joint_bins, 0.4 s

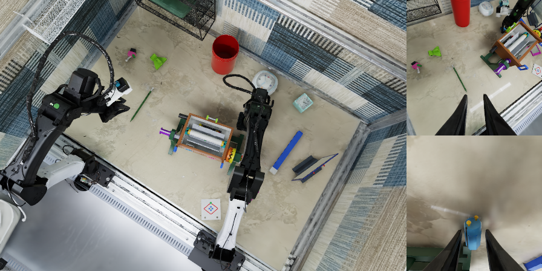R joints 18 150 138 -78 0 1, 475 -151 15, -2 0 -100, 30 -95 -1, 42. L joints 2 64 68 -64 24 23, 262 248 243, 47 -38 -80, -49 -86 12, 27. Camera 163 -126 1189, 16 9 -98, 53 -85 0

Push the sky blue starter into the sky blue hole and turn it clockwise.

128 128 127 130 128 128 118 128 128 128 128 128 128 73
